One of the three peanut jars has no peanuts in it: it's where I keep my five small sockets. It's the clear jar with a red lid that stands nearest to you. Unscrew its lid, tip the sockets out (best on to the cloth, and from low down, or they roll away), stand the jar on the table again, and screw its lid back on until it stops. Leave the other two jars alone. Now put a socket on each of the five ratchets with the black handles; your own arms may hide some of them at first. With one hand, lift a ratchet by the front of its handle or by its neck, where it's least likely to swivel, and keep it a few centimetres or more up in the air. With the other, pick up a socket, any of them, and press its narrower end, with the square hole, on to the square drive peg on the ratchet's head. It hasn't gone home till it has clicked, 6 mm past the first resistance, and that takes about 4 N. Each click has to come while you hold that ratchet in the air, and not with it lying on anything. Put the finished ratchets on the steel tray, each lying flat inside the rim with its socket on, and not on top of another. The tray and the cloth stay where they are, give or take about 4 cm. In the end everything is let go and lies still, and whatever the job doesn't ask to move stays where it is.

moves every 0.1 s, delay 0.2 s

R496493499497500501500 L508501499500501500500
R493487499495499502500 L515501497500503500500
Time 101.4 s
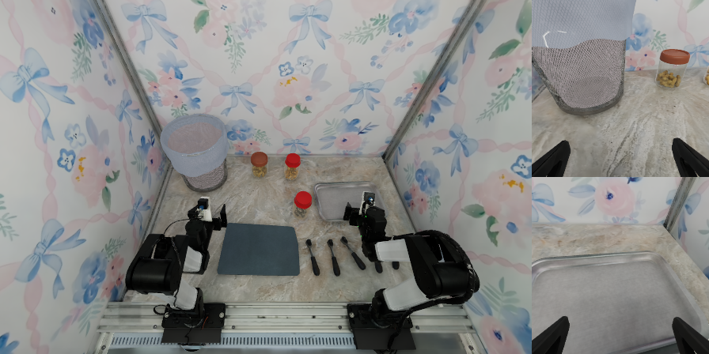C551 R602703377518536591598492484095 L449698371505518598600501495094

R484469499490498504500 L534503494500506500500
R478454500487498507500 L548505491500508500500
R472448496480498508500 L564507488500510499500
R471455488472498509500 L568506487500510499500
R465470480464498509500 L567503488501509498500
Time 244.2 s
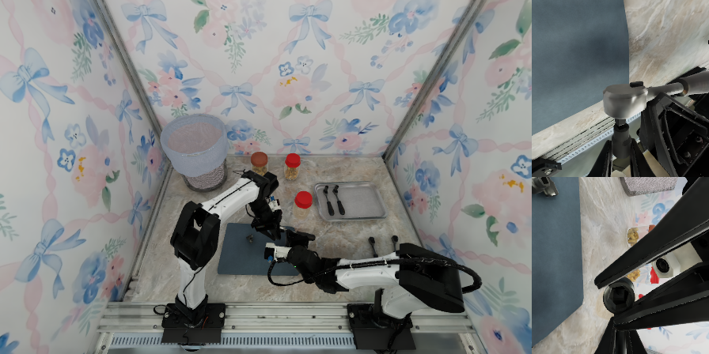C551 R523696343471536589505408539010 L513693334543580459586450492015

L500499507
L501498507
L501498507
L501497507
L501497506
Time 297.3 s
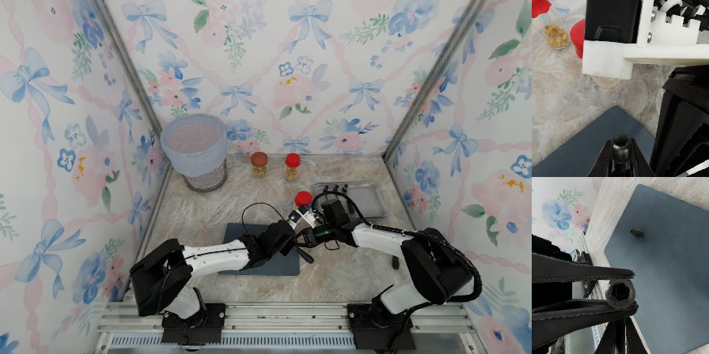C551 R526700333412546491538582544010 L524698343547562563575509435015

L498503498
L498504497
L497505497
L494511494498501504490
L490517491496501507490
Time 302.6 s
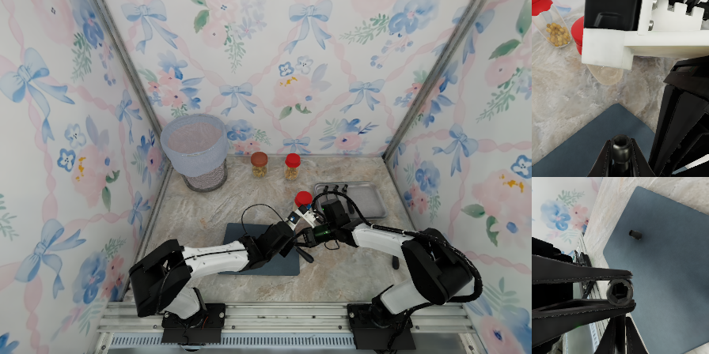C551 R526701334412547492539581544010 L524698343546562564576510435015

R499500497 L503497501
R499499497 L503496501
R499499498 L503496501
R499499498 L503497501
R499499498 L502497501
R499499498 L502498500
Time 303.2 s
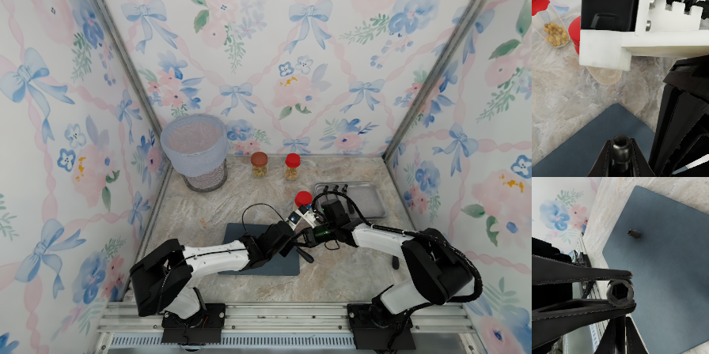C551 R526701334412547492539581544010 L524699343546562563575511435015

L498502499
L495505499
L495506499
L495506499
L495505499
L495505500
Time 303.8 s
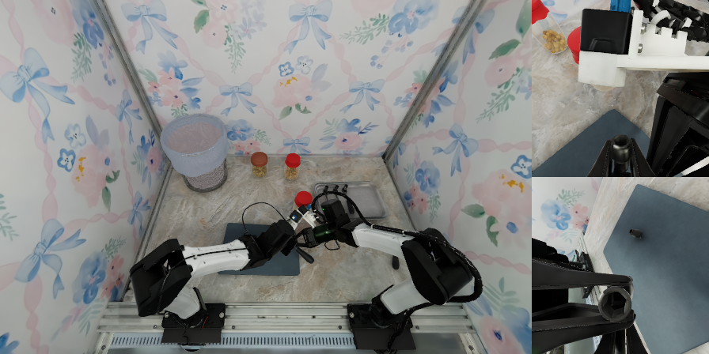C551 R526701334412547491539581543010 L526696343549560563574508434015

L495505499
L495505499
L495505499
L496505499
L498503499
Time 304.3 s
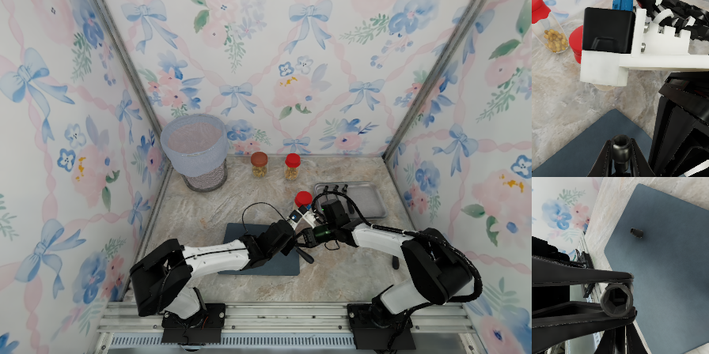C551 R526700333412546491538582543010 L525697343548561563575509434015

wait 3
L501499501
L502498502
L504496504
L506494506
L506494506
L505495505
L503496503
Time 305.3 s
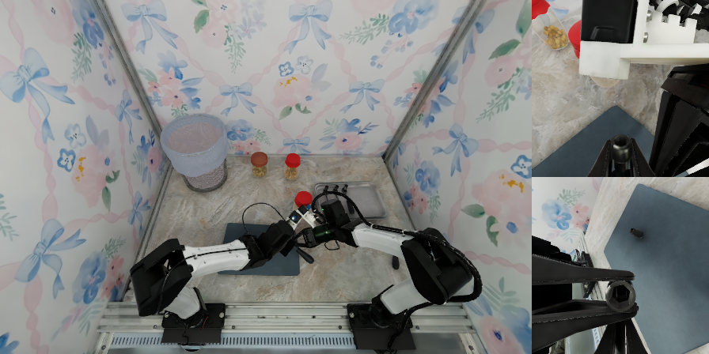C551 R526700333412546491538581544010 L525698343547562563575510434015

L501497502
L500498501
L500499500
hold
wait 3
L499499500
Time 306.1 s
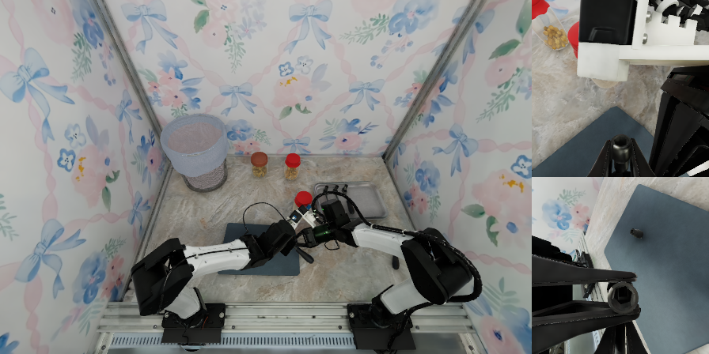C551 R526700333412546491538581544010 L525698343547562563575510434015

L498499500
L498499499
L498499499
L498500499
L497501498
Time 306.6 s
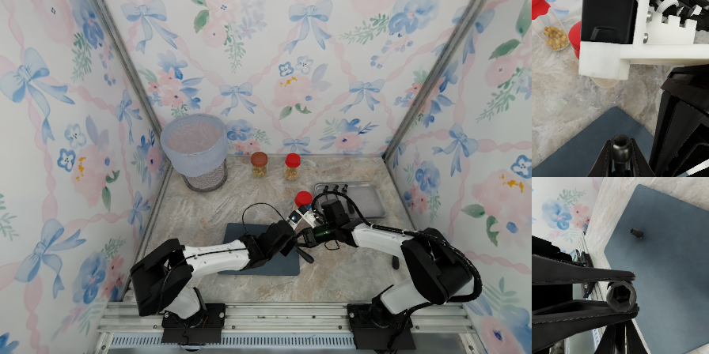C551 R526700333412546491538581544010 L525698343547561563575510434015

L497501498
L498502498
L498501498
L498502498
L497502497
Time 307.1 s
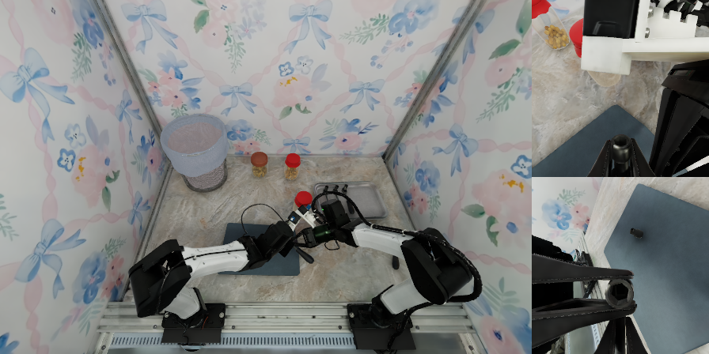C551 R526701333412546491538582543010 L524698343548561563575510434015

L497503497
L497503497
L498503497
L498503498
L498503498
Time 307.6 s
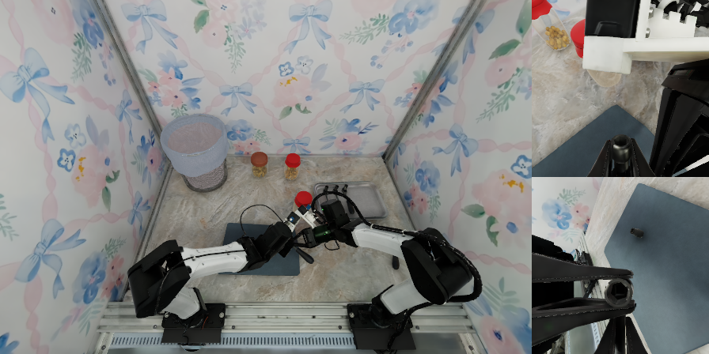C551 R526701333412546491538582543010 L524698343548560564575509434015

L498503498
L498503498
L498503498
L498503498
L499502498
L499503498
L499502499
L498502499
L499502499
L499502499
L499502500
L499502500
L499502500
L499502500
L499502500
hold
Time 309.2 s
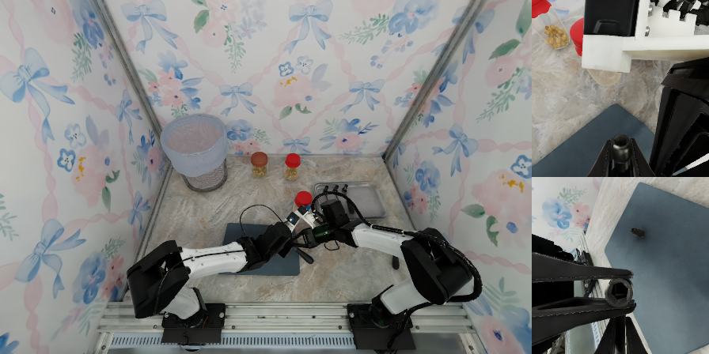C551 R525701333412546490538582544010 L524698342548561563575509434015

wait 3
L496506497498499503490
L492512494497500505490
L488518492495500507490
L484523489494500509490
L481528486492501511490
L477534483491501514490
L474538481490501516490
R500499503 L472541480489501517490
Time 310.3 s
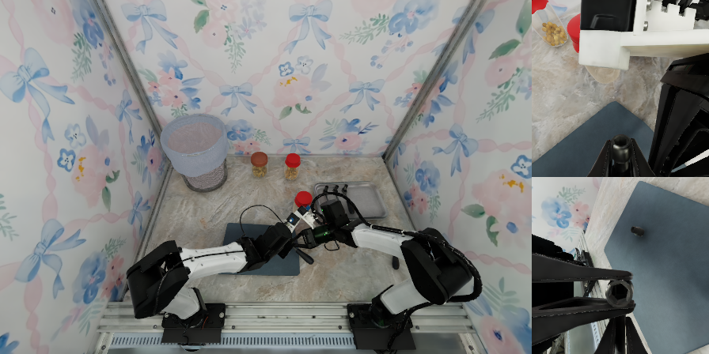C551 R525701333412547490538581544010 L523699341548562562574509434015

R500498504 L470543480489501518490
R500497505 L469544480489501519490
R501496506 L468545479489501519490
R501496507 L467546478488501520490
R501495507 L465548478488501521490
